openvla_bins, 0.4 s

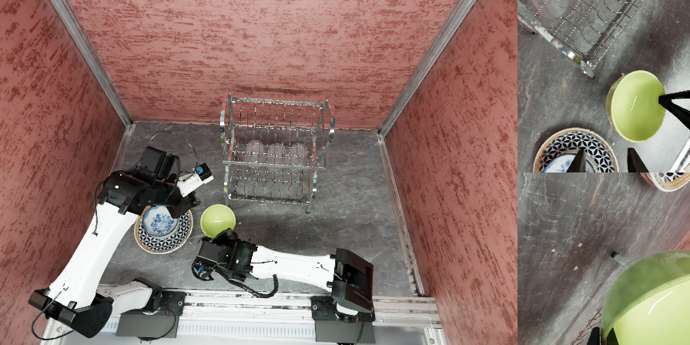R -95 199 867, -18 -20 96, -54 -80 -26, 5. L -182 73 772, 39 17 90, 54 75 -38, 29. Camera 991, 3 -51 -86

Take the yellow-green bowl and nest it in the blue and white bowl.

127 129 128 127 127 128 0 128 128 128 128 128 128 81
